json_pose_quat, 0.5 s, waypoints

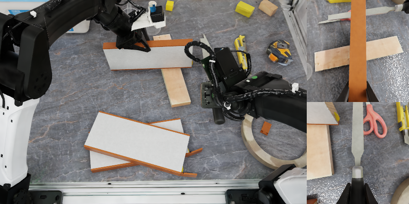R 281 -194 79, 55 -2 -84, 2 -100 4, 20. L 425 -5 115, -1 -64 -77, -100 3 -1, 22. Camera -119 -8 727, 50 -2 -87, -1 -100 2
{"right": {"position": [0.281, -0.194, 0.079], "rotation": [0.017, 0.958, 0.014, 0.286], "gripper": 0.020}, "left": {"position": [0.425, -0.005, 0.115], "rotation": [0.239, 0.653, -0.677, 0.240], "gripper": 0.022}}

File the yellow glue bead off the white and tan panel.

{"right": {"position": [0.300, -0.174, 0.064], "rotation": [-0.005, 0.957, 0.019, 0.289], "gripper": 0.000}, "left": {"position": [0.418, 0.005, 0.087], "rotation": [0.235, 0.672, -0.673, 0.199], "gripper": 0.000}}
